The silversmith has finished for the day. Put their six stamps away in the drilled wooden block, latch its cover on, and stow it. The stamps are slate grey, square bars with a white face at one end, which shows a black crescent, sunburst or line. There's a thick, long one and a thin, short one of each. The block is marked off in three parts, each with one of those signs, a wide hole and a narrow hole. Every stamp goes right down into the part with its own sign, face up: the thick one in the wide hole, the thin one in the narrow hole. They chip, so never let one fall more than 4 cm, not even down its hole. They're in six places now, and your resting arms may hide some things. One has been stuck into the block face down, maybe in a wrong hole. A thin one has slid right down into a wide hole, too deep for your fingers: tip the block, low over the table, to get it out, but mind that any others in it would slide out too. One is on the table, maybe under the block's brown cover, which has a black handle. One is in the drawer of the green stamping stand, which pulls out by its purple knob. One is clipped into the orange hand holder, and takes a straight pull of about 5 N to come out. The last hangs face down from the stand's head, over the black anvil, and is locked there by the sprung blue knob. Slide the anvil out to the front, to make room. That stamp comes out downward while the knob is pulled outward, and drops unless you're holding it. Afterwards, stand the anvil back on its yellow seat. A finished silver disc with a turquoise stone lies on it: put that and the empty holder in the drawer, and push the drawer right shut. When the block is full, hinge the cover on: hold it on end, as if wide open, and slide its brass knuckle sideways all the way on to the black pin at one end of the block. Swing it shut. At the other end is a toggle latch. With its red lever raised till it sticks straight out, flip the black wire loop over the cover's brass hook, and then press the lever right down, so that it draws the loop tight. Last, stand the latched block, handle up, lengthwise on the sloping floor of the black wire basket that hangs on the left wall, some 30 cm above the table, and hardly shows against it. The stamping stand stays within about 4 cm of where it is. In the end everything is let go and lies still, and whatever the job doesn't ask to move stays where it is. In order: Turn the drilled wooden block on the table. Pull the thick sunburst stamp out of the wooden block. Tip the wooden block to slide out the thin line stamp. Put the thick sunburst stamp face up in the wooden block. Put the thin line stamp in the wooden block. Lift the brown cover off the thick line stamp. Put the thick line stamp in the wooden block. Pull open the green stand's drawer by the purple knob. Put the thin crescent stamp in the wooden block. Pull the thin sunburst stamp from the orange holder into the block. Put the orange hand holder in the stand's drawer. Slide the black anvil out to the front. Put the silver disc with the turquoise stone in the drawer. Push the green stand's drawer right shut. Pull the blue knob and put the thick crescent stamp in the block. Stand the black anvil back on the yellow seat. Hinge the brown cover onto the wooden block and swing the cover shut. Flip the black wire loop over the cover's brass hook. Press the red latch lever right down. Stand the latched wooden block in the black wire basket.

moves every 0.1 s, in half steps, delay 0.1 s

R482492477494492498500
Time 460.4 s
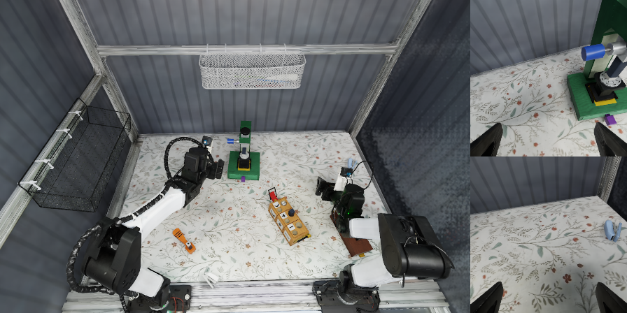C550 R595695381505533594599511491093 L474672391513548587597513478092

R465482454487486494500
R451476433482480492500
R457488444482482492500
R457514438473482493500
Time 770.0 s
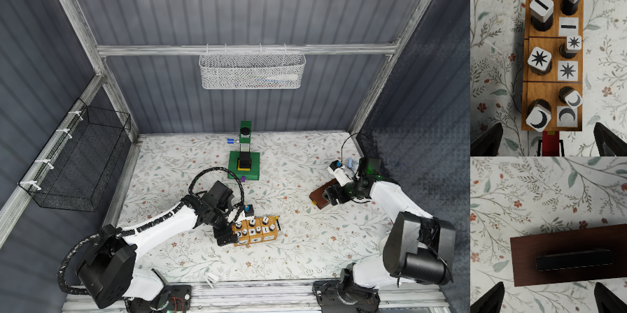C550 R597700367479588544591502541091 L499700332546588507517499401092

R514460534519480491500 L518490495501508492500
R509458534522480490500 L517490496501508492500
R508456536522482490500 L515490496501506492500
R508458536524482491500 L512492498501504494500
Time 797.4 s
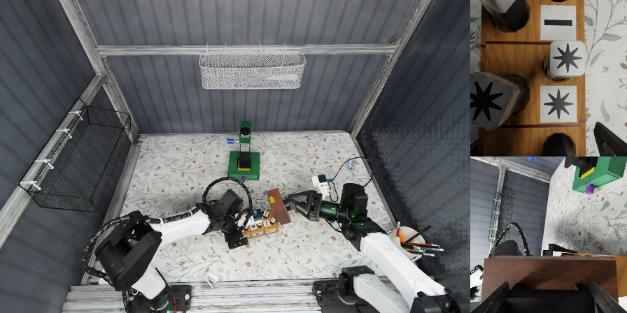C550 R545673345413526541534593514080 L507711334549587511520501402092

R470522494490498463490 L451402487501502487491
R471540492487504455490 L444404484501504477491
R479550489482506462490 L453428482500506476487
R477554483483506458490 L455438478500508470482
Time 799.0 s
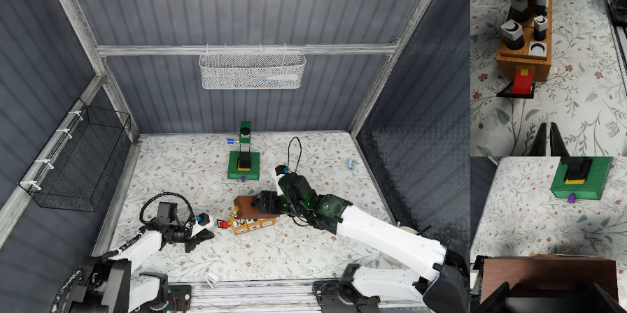C550 R523673346450569553586545524080 L479706328583553514522493403001

R495572461484504456490 L505468513516504489500
R502572460483504460490 L503474508513504490500
R512572457481506463490 L502476505510504491500
R516572457480506465490 L502478505509502493500
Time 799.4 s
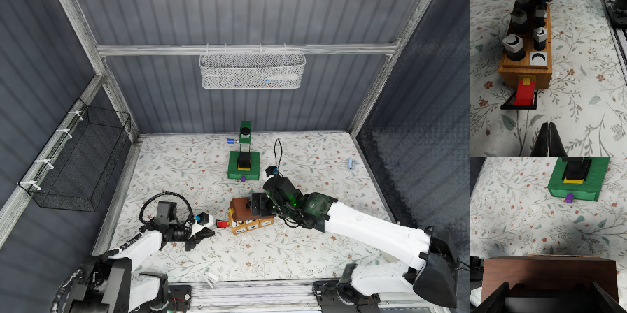C550 R518675346459573555591533524080 L480705329585550516520497402000

R516572457482506466490 L502482505507502494500
R515572456482504466490 L502488505
R516570457482504466490 L500494504
R521566457480504470490 L500498504
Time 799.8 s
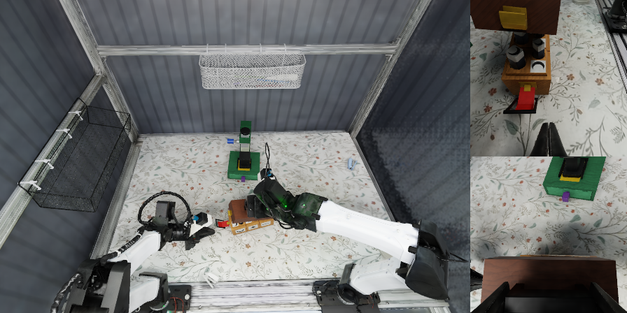C550 R517678346466575557594525523080 L480703329587547516519499402000

R525560457481504474490 L498498504
R530558456479504478490 L498500504
R530558456479502478490
R530558456479502478490
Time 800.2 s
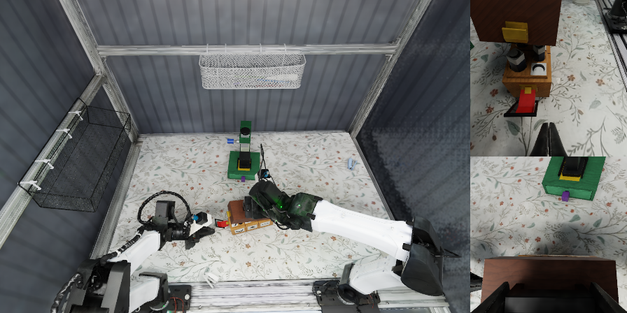C550 R516679346469576557595522523080 L480702330587547517519500402000

R530558456479502478490
R529556458479502478490
R528552460480500480490
R530544467482498481490
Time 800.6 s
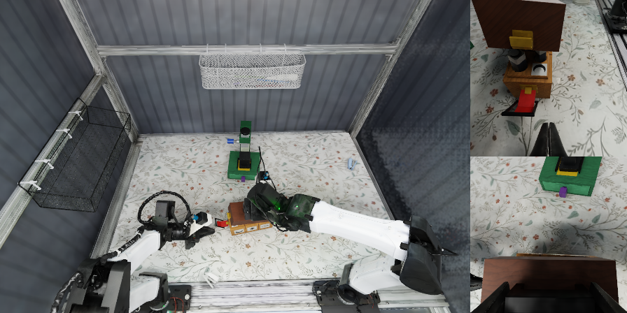C550 R516681344471578556596521520080 L480702330587547517519500402000

R529536473486496483490
R528532475487496484490
R527530479489496484490
R526526481491496485490
